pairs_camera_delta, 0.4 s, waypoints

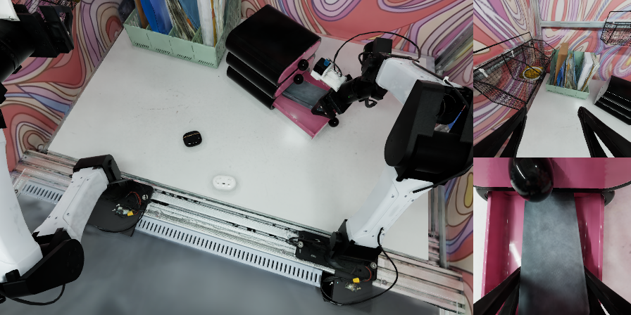R 261 -167 773, -39 7 92, 66 -68 33, 75. L -331 -249 440, 4 -78 63, 100 3 -1, 72. Camera 696, 0 -39 -92

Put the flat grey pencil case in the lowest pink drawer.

R: position x=+6 y=-5 z=+11 rotation rx=+5.1 ry=-2.3 rz=+3.2 grip=-14 | L: position x=+0 y=+0 z=+0 rotation rx=-0.1 ry=+0.0 rz=-0.1 grip=-1
